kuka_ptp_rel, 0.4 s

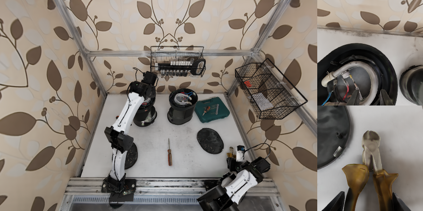R joints -61 35 17 -48 -25 -45, 135 -397 40, 55 -11 -83, -18 -98 0, 60. L joints -25 121 142 -75 -18 -24, 486 142 295, 65 6 -76, 10 -100 0, 27. Camera -97 55 909, 61 2 -79, 1 -100 -2

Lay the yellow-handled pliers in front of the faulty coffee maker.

R: PTP_REL {A1 -0.51, A2 0.18, A3 1.00, A4 -1.02, A5 -0.22, A6 -0.52}
R: GRIP(51.3)
L: PTP_REL {A1 0.06, A2 -0.04, A3 -0.06, A4 0.03, A5 0.04, A6 0.05}
L: GRIP(26.0)
